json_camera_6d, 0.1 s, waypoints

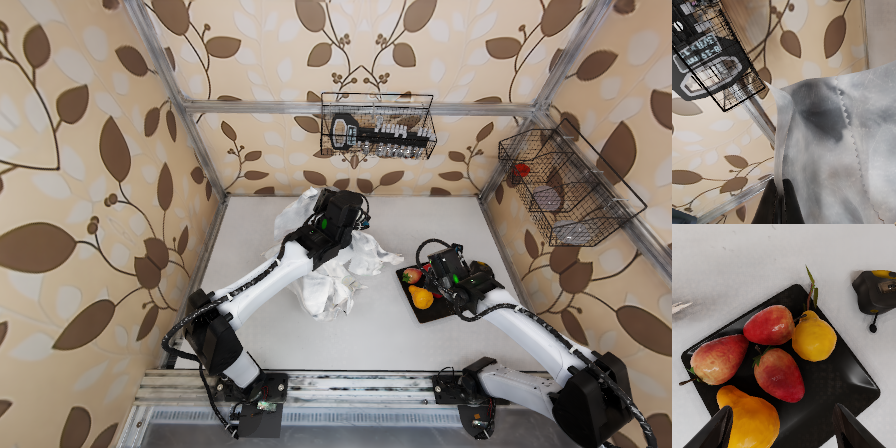R 324 173 844, 20 6 98, 95 25 -21, 66. L -31 -80 751, -21 -60 77, -42 77 49, 2. Camera 890, 0 -62 -78
{"right": {"position": [0.324, 0.173, 0.844], "rotation": [0.254, -0.967, 0.011, 0.946, 0.247, -0.208], "gripper": 0.066}, "left": {"position": [-0.031, -0.080, 0.751], "rotation": [0.885, 0.222, 0.410, -0.418, 0.767, 0.486], "gripper": 0.002}}

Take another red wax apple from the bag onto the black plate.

{"right": {"position": [0.325, 0.173, 0.844], "rotation": [0.252, -0.968, 0.016, 0.949, 0.243, -0.202], "gripper": 0.066}, "left": {"position": [-0.034, -0.080, 0.746], "rotation": [0.890, 0.212, 0.403, -0.406, 0.771, 0.490], "gripper": 0.000}}
